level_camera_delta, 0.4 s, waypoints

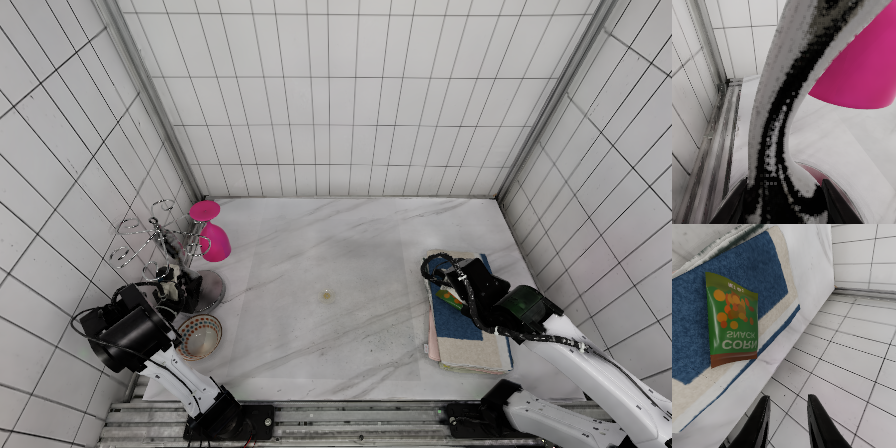R 344 660 364, 38 65 66, 32 -76 57, 27. L -412 795 466, 20 21 96, 98 -1 -20, 47. Camera 879, 0 76 65, 100 0 0

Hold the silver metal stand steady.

R500500500500500500501 L509500504500500499493
